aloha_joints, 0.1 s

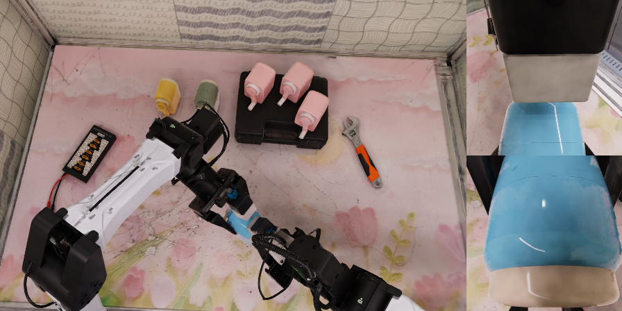R joints 57 63 33 -10 2 0, 186 -34 134, 45 61 -65, 81 -58 1, 29. L joints -32 110 90 -76 53 98, 224 14 177, -47 -66 -58, -81 59 -1, 56. Camera 77 22 911, 35 1 -94, 5 -100 0
[-0.552, 1.913, 1.569, -1.323, 0.925, 1.703, 0.60, 0.989, 1.100, 0.583, -0.176, 0.038, 0.004, 0.31]

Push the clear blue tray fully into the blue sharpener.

[-0.552, 1.913, 1.569, -1.323, 0.925, 1.703, 0.16, 0.988, 1.107, 0.610, -0.174, 0.044, 0.011, 0.29]
